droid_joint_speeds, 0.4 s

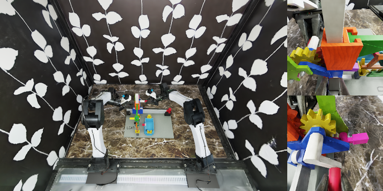R joints 23 137 108 -30 -55 -48, 452 29 97, -3 87 -50, 100 -2 -9, 16. L joints 0 119 85 -55 66 91, 384 151 130, 1 -91 -40, -100 0 -2, 14. Camera -124 59 883, 63 0 -77, 1 -100 1

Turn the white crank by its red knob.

[0.05, -0.24, -0.40, 0.25, 0.03, 0.08, 0.86, 0.00, 0.00, 0.00, 0.00, 0.00, 0.00, 0.87]
